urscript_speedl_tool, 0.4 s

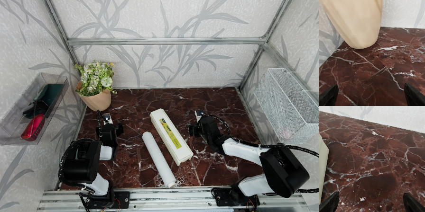R 216 776 506, -16 54 83, 97 -9 24, 95. L -291 797 515, -32 35 88, 95 8 31, 95. Camera 880, 0 77 63, 100 0 0

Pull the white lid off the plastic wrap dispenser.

speedl(in_tool([0.064, -0.244, -0.006, 0.39, -0.20, -0.17]), a=5) # right
rq_move(0) # right
speedl(in_tool([0.000, 0.000, 0.000, 0.00, 0.00, 0.00]), a=5) # left
rq_move(0) # left
